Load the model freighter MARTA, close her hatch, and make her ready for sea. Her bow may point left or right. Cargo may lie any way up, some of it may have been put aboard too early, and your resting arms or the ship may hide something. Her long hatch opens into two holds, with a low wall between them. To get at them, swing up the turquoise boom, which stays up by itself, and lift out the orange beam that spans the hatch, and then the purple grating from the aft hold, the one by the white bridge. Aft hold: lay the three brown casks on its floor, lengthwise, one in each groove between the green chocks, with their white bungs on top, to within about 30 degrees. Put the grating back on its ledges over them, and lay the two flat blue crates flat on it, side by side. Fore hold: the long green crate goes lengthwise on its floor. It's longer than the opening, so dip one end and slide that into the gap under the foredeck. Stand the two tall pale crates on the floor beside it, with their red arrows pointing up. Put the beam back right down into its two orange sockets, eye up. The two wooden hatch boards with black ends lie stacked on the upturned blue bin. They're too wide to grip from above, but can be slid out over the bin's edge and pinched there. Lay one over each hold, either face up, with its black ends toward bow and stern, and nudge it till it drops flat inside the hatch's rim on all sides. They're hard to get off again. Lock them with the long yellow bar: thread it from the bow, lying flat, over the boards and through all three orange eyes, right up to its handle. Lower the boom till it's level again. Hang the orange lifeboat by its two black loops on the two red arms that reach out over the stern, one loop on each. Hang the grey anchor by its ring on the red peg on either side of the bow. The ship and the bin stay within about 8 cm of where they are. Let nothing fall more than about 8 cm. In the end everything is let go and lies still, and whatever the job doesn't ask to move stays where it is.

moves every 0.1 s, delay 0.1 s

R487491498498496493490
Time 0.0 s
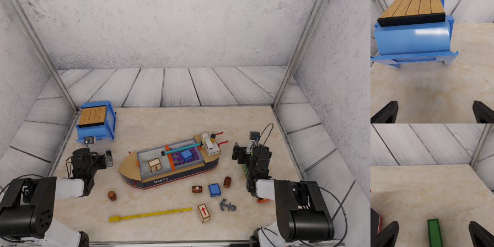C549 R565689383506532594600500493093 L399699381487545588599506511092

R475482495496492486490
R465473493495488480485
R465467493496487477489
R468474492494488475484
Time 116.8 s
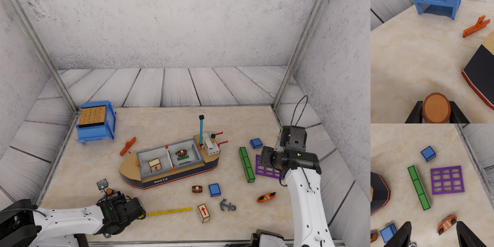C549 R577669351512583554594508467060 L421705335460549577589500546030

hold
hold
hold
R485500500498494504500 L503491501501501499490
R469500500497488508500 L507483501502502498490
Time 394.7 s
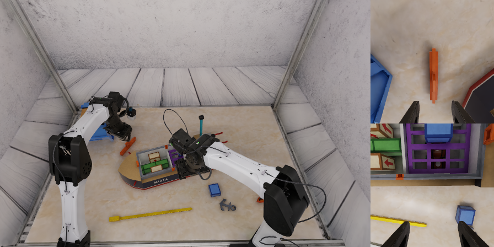C549 R502684347491596526596501527064 L427696397509598516587500451039

R521501459499505499500
R516499469500504499500
R519500472500504500500
R523503471500504499500
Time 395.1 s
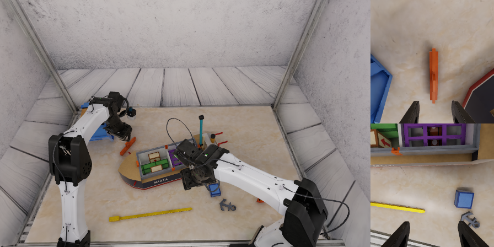C549 R508683336491596527597502525064 L427696397509598516587500451039

R525505468
R528509478501503500505
R530517489501503501505
R530527505500504499505
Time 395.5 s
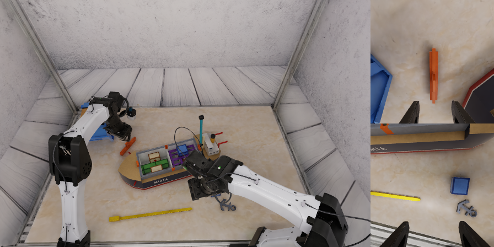C549 R516686327491596527597502524069 L427696397509598516587500451039

R524529518500504499500
R514526524
R507523520501500501500
R504520516
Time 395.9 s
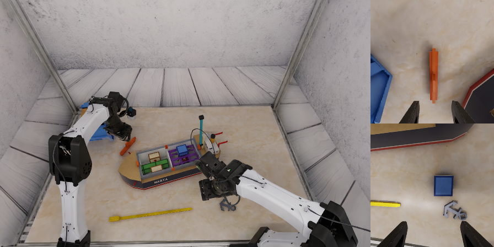C549 R525693332495596528598500518071 L427696397509598516587500451039

R502517514500498501500
R502516512
R502515510499499500500
R502513507
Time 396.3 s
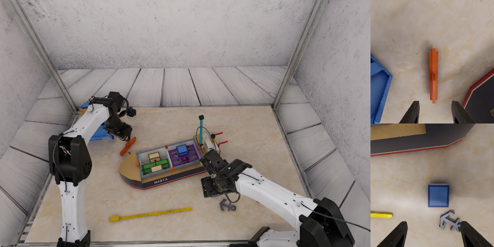C549 R526697336495596528598500518071 L427696397509598516587500451039

R502512506
R502512506
R502513505498500500500
R502512504
